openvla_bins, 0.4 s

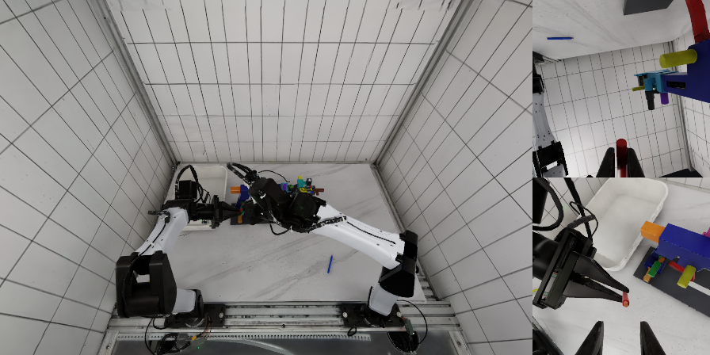R -57 95 703, -55 4 84, 80 -27 54, 27. L -105 125 779, 92 8 38, -13 -86 50, 6. Camera 893, 0 -65 -76

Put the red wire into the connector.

121 126 139 129 121 132 74 128 129 128 128 128 128 0
